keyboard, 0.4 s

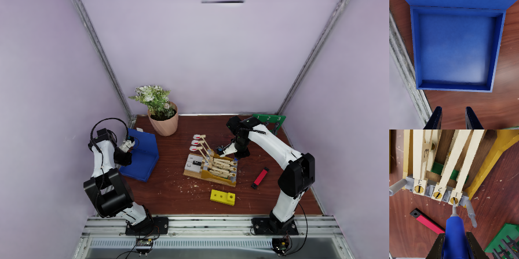R 219 724 423, 3 100 1, -13 -1 99, 23. L -369 742 401, 6 98 19, 95 0 -30, 24. Camera 884, -1 77 64, 100 1 0

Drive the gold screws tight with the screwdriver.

R> s1 x11
